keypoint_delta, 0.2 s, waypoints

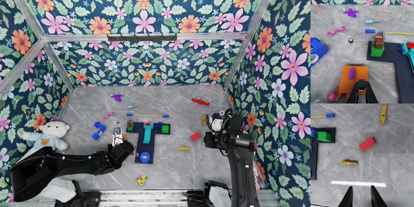R 237 702 338, -18 87 46, 98 20 0, 27. L -197 810 393, -7 51 86, 100 2 6, 12. Camera 883, -1 78 62, 100 1 0

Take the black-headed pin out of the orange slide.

R500500500504501500495499500 L501497501491498501514500503
